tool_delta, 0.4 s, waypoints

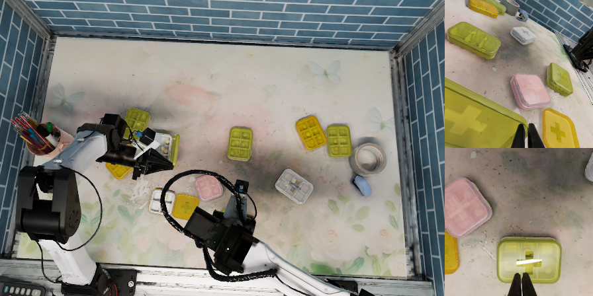R 30 848 15, 8 94 33, 97 -1 -22, 2. L -150 876 155, 95 26 -19, -4 -47 -88, 4. Camera 948, 0 97 23, 100 0 0

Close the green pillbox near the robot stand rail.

R500500500500500500500 L505501498499505500496
